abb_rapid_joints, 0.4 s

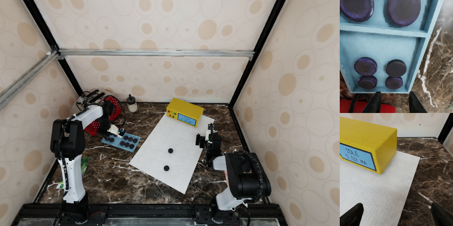R joints 2 90 23 42 6 0, 389 -310 88, 90 -8 -42, -7 -100 4, 94. L joints -4 125 98 -65 -8 98, 410 298 52, -1 14 -99, -97 22 5, 37. Camera -115 -70 845, 67 -2 -74, -1 -100 2
T_ROB_R: MoveAbsJ [2.2,90.0,23.0,42.0,6.5,0.0], vmax, fine, tool0;
T_ROB_R: g_MoveTo 94.0;
T_ROB_L: MoveAbsJ [-3.6,124.5,98.4,-65.2,-8.2,98.4], vmax, fine, tool0;
T_ROB_L: g_MoveTo 36.8;

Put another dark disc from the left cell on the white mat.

T_ROB_L: MoveAbsJ [-1.7,123.6,91.8,-56.2,-9.3,107.0], vmax, fine, tool0;
T_ROB_L: g_MoveTo 36.4;
